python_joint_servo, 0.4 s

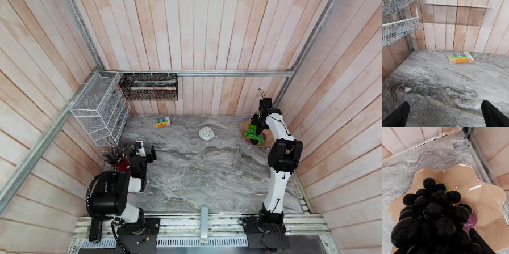R joints -7 128 118 -51 10 16, 541 -399 138, 45 -23 -87, -44 -90 1, 61. L joints 0 88 16 62 -6 -3, 380 321 119, 98 9 -20, 10 -99 4, 94. Camera -118 47 909, 64 0 -77, -1 -100 -1
right.servo_j([-0.117, 2.230, 2.068, -0.898, 0.178, 0.280])
right.gripper.move(0.061)
left.servo_j([0.004, 1.541, 0.274, 1.074, -0.097, -0.058])
left.gripper.move(0.094)

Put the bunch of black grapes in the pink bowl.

right.servo_j([-0.118, 2.247, 2.053, -0.863, 0.174, 0.281])
right.gripper.move(0.058)
